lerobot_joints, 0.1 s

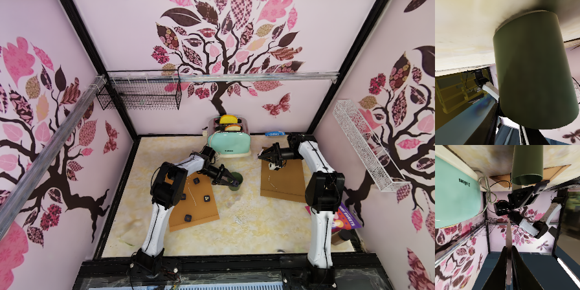R joints 2 138 126 -80 -79 88, 457 -123 211, -4 98 -20, -100 -4 1, 9. L joints -19 134 96 -43 74 -87, 371 4 98, -27 -92 -29, 92 -34 21, 30. Camera -85 39 907, 65 5 -76, 8 -100 0
{"right_j1.pos": 2.0, "right_j2.pos": 137.7, "right_j3.pos": 125.8, "right_j4.pos": -80.5, "right_j5.pos": -78.5, "right_j6.pos": 88.2, "right_grip.pos": 10, "left_j1.pos": -19.0, "left_j2.pos": 133.5, "left_j3.pos": 95.7, "left_j4.pos": -43.3, "left_j5.pos": 73.9, "left_j6.pos": -87.4, "left_grip.pos": 32}

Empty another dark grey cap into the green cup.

{"right_j1.pos": 2.0, "right_j2.pos": 137.7, "right_j3.pos": 125.8, "right_j4.pos": -80.5, "right_j5.pos": -78.5, "right_j6.pos": 88.2, "right_grip.pos": 0, "left_j1.pos": -18.8, "left_j2.pos": 134.5, "left_j3.pos": 96.8, "left_j4.pos": -45.5, "left_j5.pos": 83.0, "left_j6.pos": -85.6, "left_grip.pos": 21}
